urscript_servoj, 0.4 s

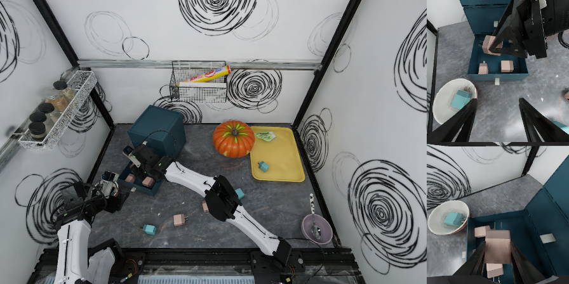R joints 58 149 140 -29 0 -2, 363 285 128, 41 67 -62, 87 -50 3, 40. L joints 30 44 29 -38 33 36, 233 326 136, 71 -24 -66, -33 -94 -1, 68. Camera -122 -52 887, 64 -1 -77, -1 -100 1
servoj([1.0190, 2.6071, 2.4511, -0.5025, 0.0038, -0.0351]) # right
rq_move(144) # right
servoj([0.5161, 0.7617, 0.5142, -0.6657, 0.5834, 0.6339]) # left
rq_move(65) # left

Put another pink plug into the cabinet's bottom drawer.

servoj([1.0137, 2.6335, 2.4587, -0.4645, -0.0564, -0.0343]) # right
rq_move(255) # right
servoj([0.5161, 0.7613, 0.5134, -0.6630, 0.5854, 0.6339]) # left
rq_move(62) # left
